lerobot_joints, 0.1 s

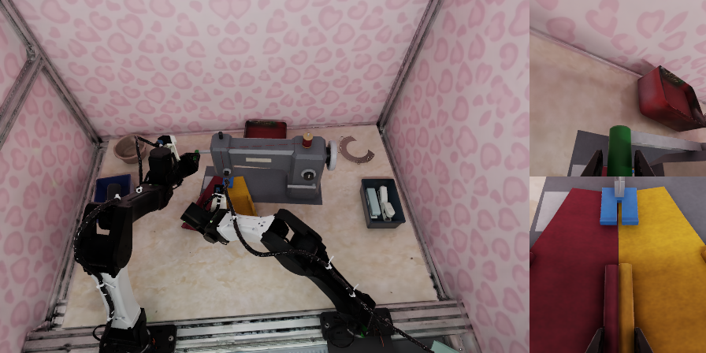R joints 57 134 96 -28 39 54, 375 71 23, 70 -8 -71, -11 -99 1, 22. L joints -11 113 67 21 15 -36, 536 157 129, 81 -41 -42, -8 -79 61, 24. Camera -137 -36 998, 55 -4 -83, -7 -100 0
{"right_j1.pos": 56.5, "right_j2.pos": 134.2, "right_j3.pos": 96.1, "right_j4.pos": -27.7, "right_j5.pos": 39.0, "right_j6.pos": 53.9, "right_grip.pos": 24, "left_j1.pos": -10.8, "left_j2.pos": 113.4, "left_j3.pos": 67.4, "left_j4.pos": 21.0, "left_j5.pos": 14.7, "left_j6.pos": -35.6, "left_grip.pos": 26}

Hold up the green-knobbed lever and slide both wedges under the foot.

{"right_j1.pos": 56.5, "right_j2.pos": 134.2, "right_j3.pos": 96.1, "right_j4.pos": -27.7, "right_j5.pos": 39.0, "right_j6.pos": 53.9, "right_grip.pos": 19, "left_j1.pos": -10.3, "left_j2.pos": 115.8, "left_j3.pos": 66.5, "left_j4.pos": 26.4, "left_j5.pos": 17.4, "left_j6.pos": -39.3, "left_grip.pos": 41}
